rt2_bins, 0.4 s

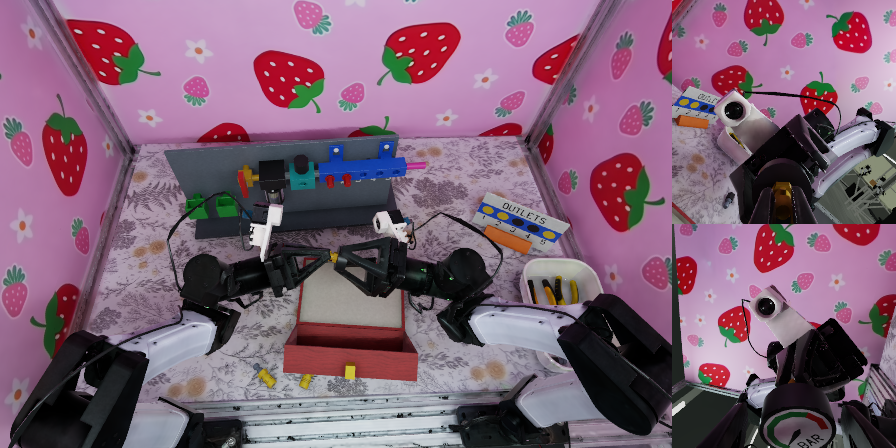R 235 3 265, 20 96 20, 9 19 -98, 62. L 242 41 269, 17 -97 16, -72 -1 70, 10. Camera -90 42 874, 55 -4 -84, -5 -100 1

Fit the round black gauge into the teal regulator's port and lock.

0 128 128 128 128 128 128 94 128 128 128 128 128 128 255
